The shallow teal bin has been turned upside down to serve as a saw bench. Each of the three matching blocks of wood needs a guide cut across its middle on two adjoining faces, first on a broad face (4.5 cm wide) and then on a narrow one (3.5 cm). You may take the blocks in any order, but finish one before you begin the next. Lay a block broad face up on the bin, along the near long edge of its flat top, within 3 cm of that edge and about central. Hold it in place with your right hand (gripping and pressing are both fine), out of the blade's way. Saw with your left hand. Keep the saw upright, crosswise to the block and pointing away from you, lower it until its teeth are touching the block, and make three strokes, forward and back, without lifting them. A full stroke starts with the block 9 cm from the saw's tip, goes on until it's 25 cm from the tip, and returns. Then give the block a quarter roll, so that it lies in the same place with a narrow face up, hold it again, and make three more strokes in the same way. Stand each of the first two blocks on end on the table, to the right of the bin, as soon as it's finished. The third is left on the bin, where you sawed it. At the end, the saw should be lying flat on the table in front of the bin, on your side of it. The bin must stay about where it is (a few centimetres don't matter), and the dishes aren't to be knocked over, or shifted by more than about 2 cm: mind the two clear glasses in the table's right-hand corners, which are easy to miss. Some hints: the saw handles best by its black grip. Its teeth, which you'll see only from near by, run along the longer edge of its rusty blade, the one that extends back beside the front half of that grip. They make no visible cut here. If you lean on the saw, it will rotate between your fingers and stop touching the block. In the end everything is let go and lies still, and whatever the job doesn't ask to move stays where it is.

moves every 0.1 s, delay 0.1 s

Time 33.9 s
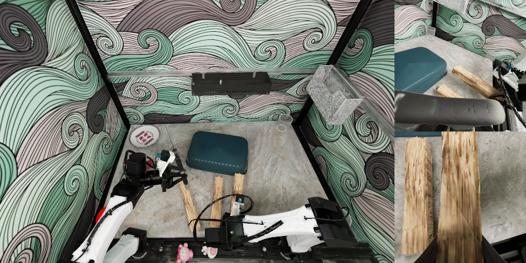C548 R535703310515580558597499476045 L485662340594524525532472409027

R500495500
R499496500
R498498500
R498499500
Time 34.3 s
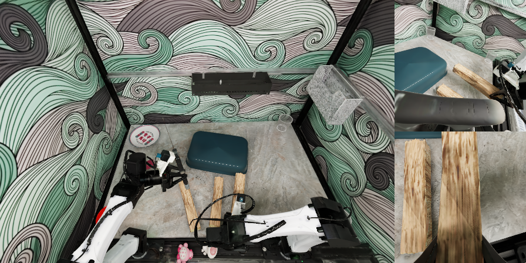C548 R536702310515580558597499476045 L485662340594524525532472409027

R498499500
hold
hold
hold
hold
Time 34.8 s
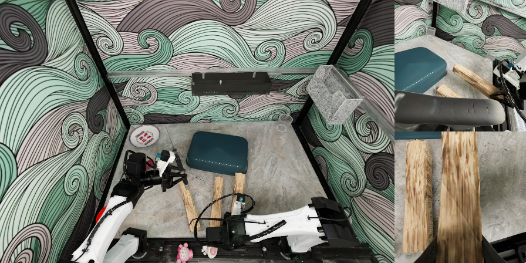C548 R536701310515580558597499476045 L485662340594524525532472409027

hold
R494488507500492501490
R488475515500484501490
R484468521499478501490
R480467523499474499490
R480474523499472497490
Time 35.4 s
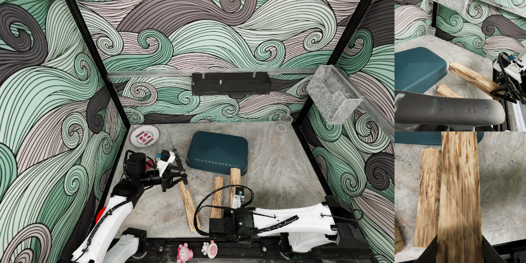C548 R534693315506581558599500490045 L485662340594524525532472409027

R479479522499470497490
R477481524498469499490
R474479526498468501490
R472478533499468504490
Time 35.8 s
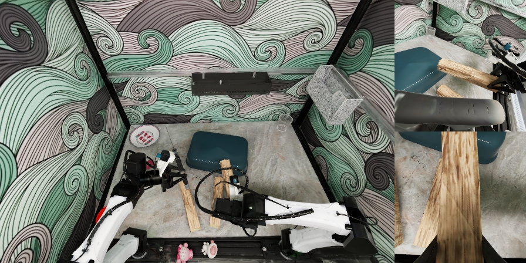C548 R534688322499583556599493511045 L485662340594524525532472409027

R470477537499467507490
R470478541500466509490
R469477543502465511490
R467479532503471512490
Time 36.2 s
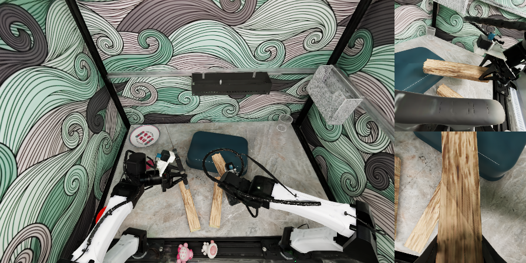C548 R535685335489587548593492536045 L485662340594524525532472409027

R466478534505470513490
R467478540506469513490
R468480536506474514490
R471480541507473514490
